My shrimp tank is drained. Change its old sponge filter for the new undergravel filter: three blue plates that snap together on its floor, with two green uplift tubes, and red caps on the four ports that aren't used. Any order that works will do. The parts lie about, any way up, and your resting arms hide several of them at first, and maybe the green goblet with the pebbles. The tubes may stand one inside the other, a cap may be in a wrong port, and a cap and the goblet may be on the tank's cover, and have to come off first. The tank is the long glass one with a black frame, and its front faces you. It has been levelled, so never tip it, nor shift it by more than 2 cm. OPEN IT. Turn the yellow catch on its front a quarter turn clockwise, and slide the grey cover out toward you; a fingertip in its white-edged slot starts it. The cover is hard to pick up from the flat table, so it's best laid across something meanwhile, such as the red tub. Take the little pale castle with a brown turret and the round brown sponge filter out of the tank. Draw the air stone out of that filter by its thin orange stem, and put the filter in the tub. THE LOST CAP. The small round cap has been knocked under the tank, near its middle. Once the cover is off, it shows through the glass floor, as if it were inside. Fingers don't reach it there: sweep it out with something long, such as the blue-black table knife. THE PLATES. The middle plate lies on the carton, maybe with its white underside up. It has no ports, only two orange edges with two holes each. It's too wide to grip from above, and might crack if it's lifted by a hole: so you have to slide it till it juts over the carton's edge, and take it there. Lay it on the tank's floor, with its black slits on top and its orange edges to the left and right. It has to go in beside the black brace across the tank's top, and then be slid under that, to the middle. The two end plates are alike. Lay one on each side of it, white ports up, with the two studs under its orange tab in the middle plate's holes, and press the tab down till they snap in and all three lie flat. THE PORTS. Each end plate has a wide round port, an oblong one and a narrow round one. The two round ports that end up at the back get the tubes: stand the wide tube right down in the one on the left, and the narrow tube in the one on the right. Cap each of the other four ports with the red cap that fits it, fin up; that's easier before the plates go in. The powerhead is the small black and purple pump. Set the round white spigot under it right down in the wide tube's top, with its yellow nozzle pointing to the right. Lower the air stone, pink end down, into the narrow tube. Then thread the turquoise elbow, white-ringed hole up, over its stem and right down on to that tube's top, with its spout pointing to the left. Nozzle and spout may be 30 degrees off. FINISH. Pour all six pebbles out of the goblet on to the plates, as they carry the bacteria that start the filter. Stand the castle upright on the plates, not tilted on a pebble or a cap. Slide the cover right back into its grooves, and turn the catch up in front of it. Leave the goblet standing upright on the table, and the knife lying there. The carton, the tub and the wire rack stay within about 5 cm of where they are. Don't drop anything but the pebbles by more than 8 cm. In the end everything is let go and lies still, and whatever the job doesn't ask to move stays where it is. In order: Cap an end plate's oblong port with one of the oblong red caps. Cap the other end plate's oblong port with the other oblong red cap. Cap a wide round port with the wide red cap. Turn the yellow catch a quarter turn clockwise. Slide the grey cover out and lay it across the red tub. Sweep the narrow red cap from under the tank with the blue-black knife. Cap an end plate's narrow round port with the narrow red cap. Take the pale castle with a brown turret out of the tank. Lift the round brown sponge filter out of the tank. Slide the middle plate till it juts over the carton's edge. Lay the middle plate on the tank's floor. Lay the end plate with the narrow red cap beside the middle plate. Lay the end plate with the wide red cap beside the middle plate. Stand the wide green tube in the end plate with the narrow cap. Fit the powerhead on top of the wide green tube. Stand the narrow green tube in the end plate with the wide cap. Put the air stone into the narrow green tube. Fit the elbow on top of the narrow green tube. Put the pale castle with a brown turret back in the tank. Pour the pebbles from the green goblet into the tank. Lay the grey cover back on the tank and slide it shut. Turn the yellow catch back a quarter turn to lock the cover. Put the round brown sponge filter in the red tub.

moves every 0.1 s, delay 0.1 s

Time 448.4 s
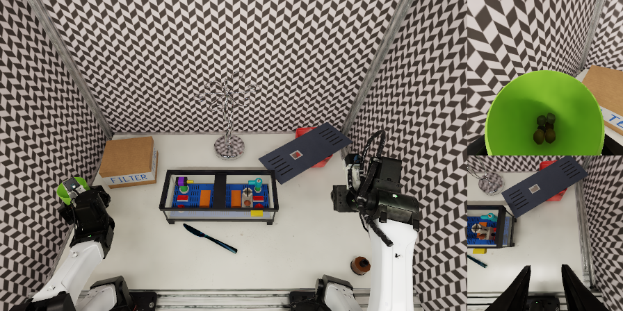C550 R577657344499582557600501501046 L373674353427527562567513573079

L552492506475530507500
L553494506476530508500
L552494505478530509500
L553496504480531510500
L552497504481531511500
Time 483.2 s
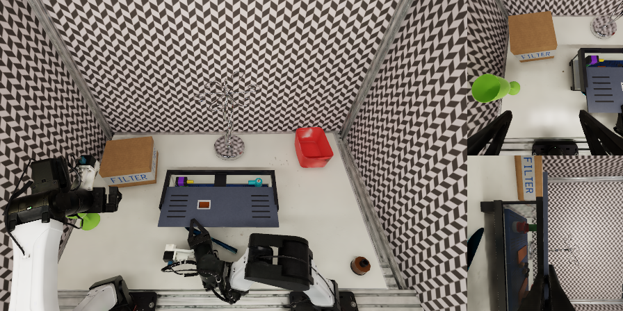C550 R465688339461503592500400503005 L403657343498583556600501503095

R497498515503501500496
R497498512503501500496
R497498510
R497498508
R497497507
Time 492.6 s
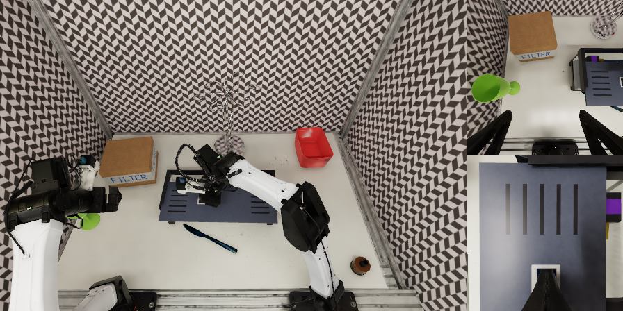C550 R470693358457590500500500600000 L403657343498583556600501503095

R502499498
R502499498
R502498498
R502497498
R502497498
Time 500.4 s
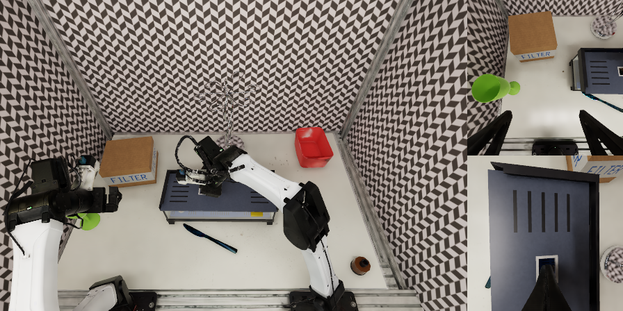C550 R471687366458590513501487599000 L403657343498583556600501503095

R500497501
hold
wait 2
R499506502501500501500
R498510503
R498515502
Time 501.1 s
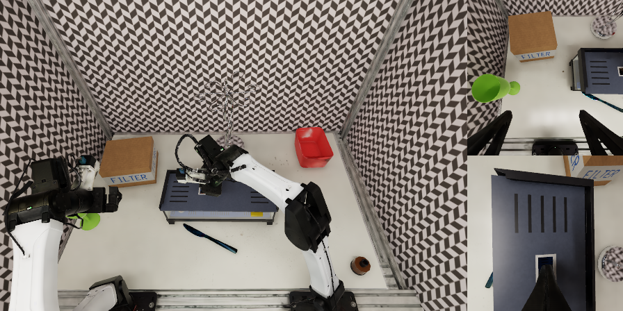C550 R471685367457589514501485599000 L403657343498583556600501503095

R500518501
R501518500
R501516500
R501516500
R502517500
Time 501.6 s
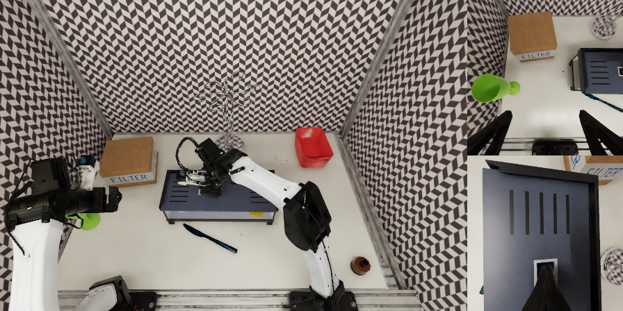C550 R470689367456589514502485599000 L403657343498583556600501503095

R502516499
R502513499
R501509499
R501507499
R501507499
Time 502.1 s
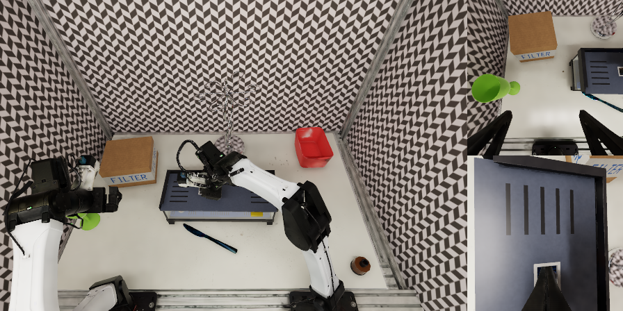C550 R470692367456589515502485599000 L403657343498583556600501503095

R502507499
R502508498
R502507498
R501505498
R502503498
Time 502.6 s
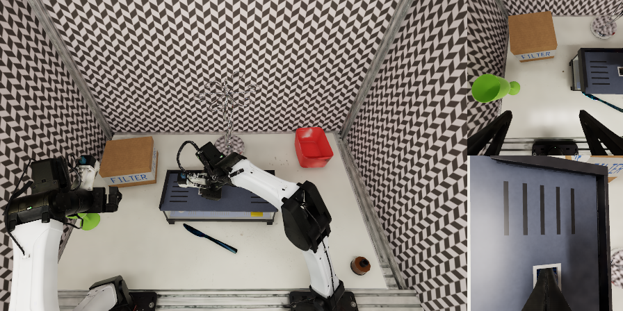C550 R470693367456589515502484599000 L403657343498583556600501503095

R502503498
R502503498
R502503498
R502503498
R502503498
R502503498
R501503497
R501503497
R502502498
R502502498
R502502498
R501502497
R502502498
R501502498
R501502499
R501502499
R501502501
R501502503
R500502505
R500502506
R500502508
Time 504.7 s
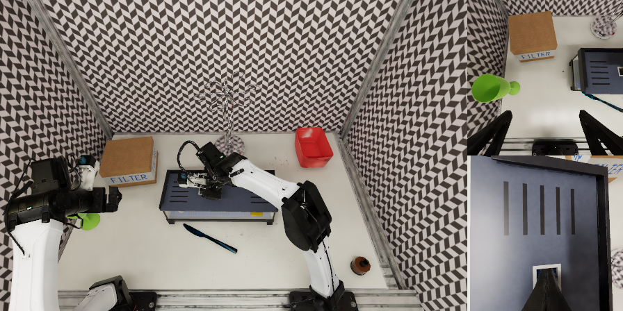C550 R470693367455588514501485599000 L403657343498583556600501503095

R499502511
R498502514
R498503516
R497503519
R497503521
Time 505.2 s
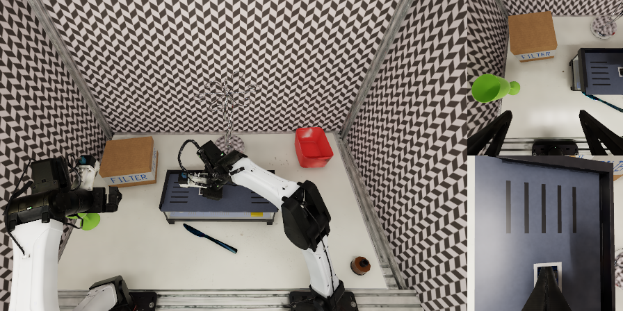C550 R471692366456589511500488599000 L403657343498583556600501503095

R497503521503501500500
R497503519504501500500
R497503517504501500500
R497503517504502500500
R497503517504502500500
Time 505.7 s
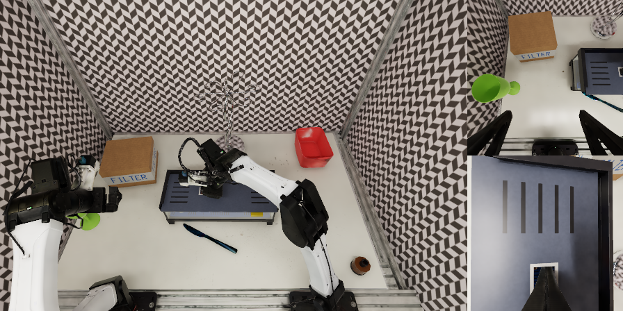C550 R471693367456589510499489599000 L403657343498583556600501503095

R497503517504502500500
R498503515504502500500
R499502512504502500500
R499501510504501500500
R499501509503501500500
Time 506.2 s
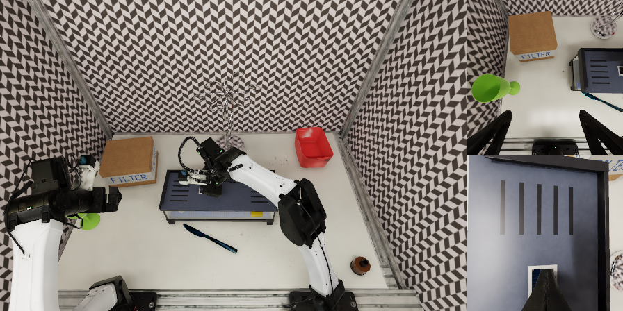C550 R470693369456589510500489599000 L403657343498583556600501503095

R499501507
R499501506
R500500500500500500500
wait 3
R505488496499500499500 L511504495494501504495
R510476491498500498500 L522508491489502509495
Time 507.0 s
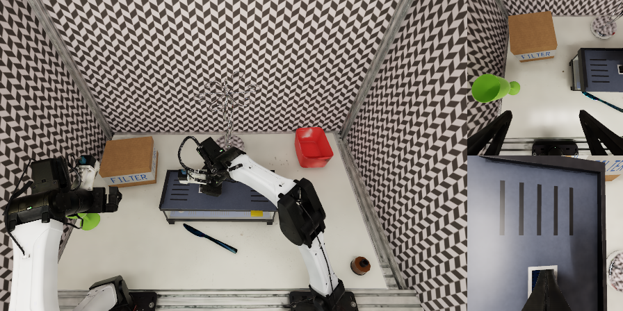C550 R470693370456589511500488599000 L403658343498583556600501503095

R514461492498502499540 L535510488486505514490
R515449492499504500540 L536508487487503518490
R526454485499516501540 L533506488492502522490
R542456480500529500540 L531505489496502525490
R565458468499544499540 L532504491504503528490
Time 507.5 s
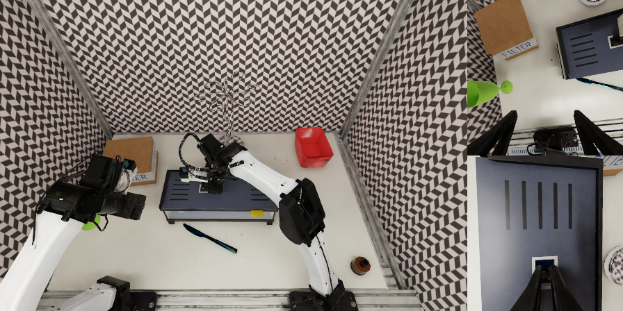C550 R472690369458590510503491600014 L424662340493589544597517481078

R588460454495554496540 L534502494510506529490
R608463444491562494540 L541501496520510528490
R602477444492561496524 L546501498527514526490
R584494450496559500514 L551505499533519523490
R579505451497557501508 L557504503537523519490
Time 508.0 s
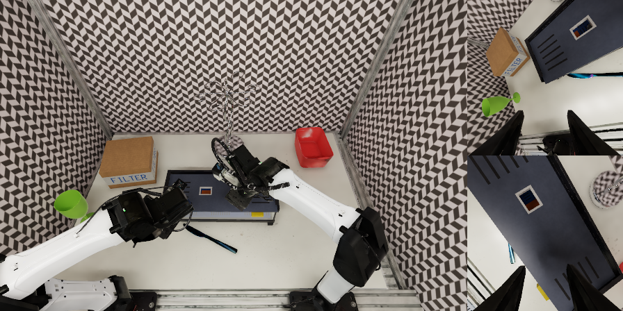C550 R504679355474592530560491580064 L447666334479578559577550461059

R577503451500557503500 L562504506539525515490
R576497451504556505500 L567503507539527513490
R576498451505555506500 L564503508536524511490
R577502450505555505500 L561501507533521510490
R578507449504554504500 L557498508530516509492
